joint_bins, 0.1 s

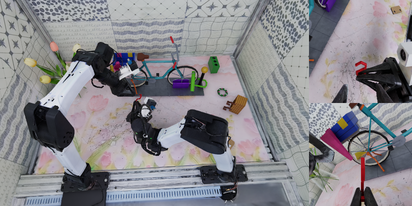R joints 67 115 53 56 57 42, 308 71 151, 98 18 -9, 9 -80 -60, 3. L joints -20 103 99 -72 35 40, 327 89 223, -3 -62 -78, -90 -33 30, 36. Camera -117 2 858, 51 -2 -86, -5 -100 -1

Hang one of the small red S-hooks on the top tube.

128 128 128 128 128 128 0 128 128 128 128 128 128 109
